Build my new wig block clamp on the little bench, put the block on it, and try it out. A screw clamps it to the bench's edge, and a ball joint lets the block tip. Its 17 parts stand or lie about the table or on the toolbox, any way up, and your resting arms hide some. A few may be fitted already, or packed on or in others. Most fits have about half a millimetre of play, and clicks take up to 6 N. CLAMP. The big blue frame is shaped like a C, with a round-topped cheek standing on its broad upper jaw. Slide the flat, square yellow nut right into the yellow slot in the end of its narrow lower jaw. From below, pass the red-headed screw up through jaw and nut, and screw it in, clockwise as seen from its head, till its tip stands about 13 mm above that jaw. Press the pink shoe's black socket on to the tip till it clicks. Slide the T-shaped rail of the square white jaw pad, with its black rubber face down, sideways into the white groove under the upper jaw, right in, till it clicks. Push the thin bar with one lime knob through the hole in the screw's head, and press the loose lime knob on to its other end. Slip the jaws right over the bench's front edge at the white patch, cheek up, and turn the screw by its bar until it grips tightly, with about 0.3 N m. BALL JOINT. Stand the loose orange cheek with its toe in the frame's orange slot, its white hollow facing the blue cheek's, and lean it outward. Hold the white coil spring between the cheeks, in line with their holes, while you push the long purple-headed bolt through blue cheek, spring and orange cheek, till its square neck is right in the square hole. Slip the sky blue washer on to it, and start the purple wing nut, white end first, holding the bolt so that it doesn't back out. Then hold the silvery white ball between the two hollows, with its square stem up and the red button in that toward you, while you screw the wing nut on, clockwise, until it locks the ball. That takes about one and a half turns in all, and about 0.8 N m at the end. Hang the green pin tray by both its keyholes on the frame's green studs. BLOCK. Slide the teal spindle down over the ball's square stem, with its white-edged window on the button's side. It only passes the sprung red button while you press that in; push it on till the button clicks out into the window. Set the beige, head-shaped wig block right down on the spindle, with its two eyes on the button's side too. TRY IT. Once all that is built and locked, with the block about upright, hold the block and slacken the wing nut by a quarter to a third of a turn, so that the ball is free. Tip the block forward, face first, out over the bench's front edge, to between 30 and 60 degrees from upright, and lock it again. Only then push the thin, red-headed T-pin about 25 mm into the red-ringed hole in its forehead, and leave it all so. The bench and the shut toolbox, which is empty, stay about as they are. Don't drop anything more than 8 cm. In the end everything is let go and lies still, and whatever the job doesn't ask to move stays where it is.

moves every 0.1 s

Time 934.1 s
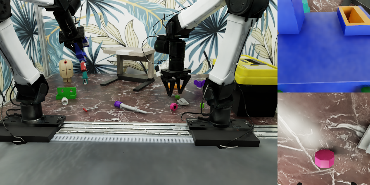C519 R535575455500600499584500554050 L434538494510581558598483507026

L471494460485507514490
L477496467488505511490
L481496468489505509490
L483497469489504508490
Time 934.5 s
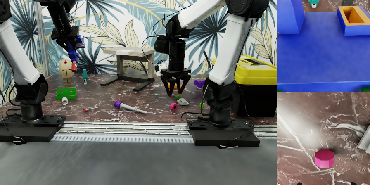C519 R535575455500600499584500554050 L429537488506586551600492502026

L483495470490503507490
L485493473491502506490
L486494474492502505490
L487495475492502505490
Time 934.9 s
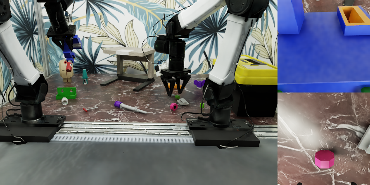C519 R535575455500600499584500554050 L426536485504588548600497499026

L488495476492501504490
L488495476492501504490
L489495477492501504490
L490496479493500503490
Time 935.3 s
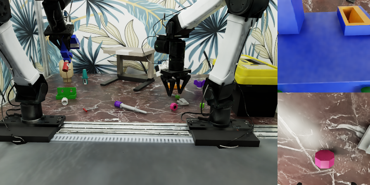C519 R535575455500600499584500554050 L424536483502589546600499497026

L492497480494500503490
L493497482494499502490
L494497483495499502490
L494497483495499502490
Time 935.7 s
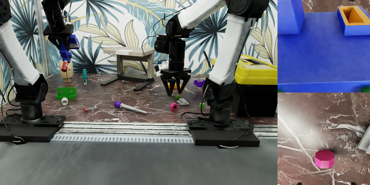C519 R535575455500600499584500554050 L424536482502589545600500496026

L494497484495499502490
L494498485495499502490
L495500487495499501490
L496504490495499501490
